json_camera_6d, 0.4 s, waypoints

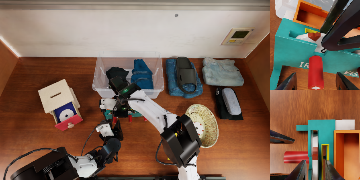R -102 115 752, -41 47 78, -9 -87 48, 20. L -106 170 761, 7 -64 76, 93 -24 -29, 45. Camera 820, 1 -47 -88
{"right": {"position": [-0.102, 0.115, 0.752], "rotation": [-0.910, -0.127, -0.395, -0.086, -0.873, 0.480], "gripper": 0.020}, "left": {"position": [-0.106, 0.170, 0.761], "rotation": [-0.364, -0.731, -0.576, 0.928, -0.236, -0.288], "gripper": 0.045}}

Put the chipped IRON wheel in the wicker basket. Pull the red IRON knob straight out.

{"right": {"position": [-0.102, 0.115, 0.752], "rotation": [-0.909, -0.126, -0.398, -0.086, -0.876, 0.474], "gripper": 0.000}, "left": {"position": [-0.105, 0.170, 0.761], "rotation": [-0.364, -0.731, -0.577, 0.929, -0.236, -0.287], "gripper": 0.005}}
